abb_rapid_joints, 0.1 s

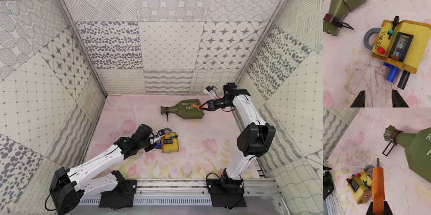R joints -3 106 102 -71 -53 -29, 394 -192 247, 20 79 -58, 61 -56 -56, 10. L joints -45 59 43 -31 -6 26, 223 105 158, 53 -42 -74, -83 -46 -33, 34. Camera -128 62 882, 63 0 -77, 0 -100 0
T_ROB_R: MoveAbsJ [-3.0,106.2,102.5,-71.4,-53.0,-29.1], vmax, fine, tool0;
T_ROB_R: g_MoveTo 9.7;
T_ROB_L: MoveAbsJ [-44.8,59.1,43.2,-31.4,-5.7,25.5], vmax, fine, tool0;
T_ROB_L: g_MoveTo 33.7;

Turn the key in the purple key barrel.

T_ROB_R: MoveAbsJ [0.6,102.2,99.7,-73.9,-57.4,-25.7], vmax, fine, tool0;
T_ROB_R: g_MoveTo 0.0;
T_ROB_L: MoveAbsJ [-48.3,58.6,42.1,-26.1,-11.6,30.1], vmax, fine, tool0;
T_ROB_L: g_MoveTo 34.9;
